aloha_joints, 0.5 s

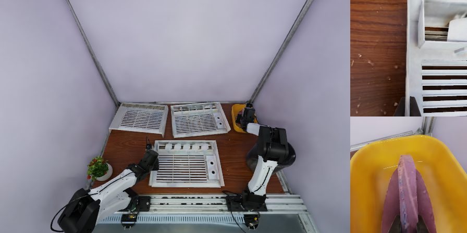R joints -10 118 71 11 10 5, 535 -430 73, 74 -32 -60, -37 -93 3, 18. L joints -33 58 19 -18 -15 -31, 223 205 40, 58 -9 -81, -1 -99 10, 5. Camera -112 53 891, 63 2 -78, 0 -100 -2
[-0.584, 1.011, 0.338, -0.309, -0.257, -0.534, 0.06, -0.179, 2.060, 1.244, 0.192, 0.182, 0.090, 0.19]

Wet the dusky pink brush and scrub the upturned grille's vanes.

[-0.584, 1.011, 0.338, -0.309, -0.257, -0.534, 0.00, -0.177, 2.077, 1.244, 0.228, 0.186, 0.088, 0.00]
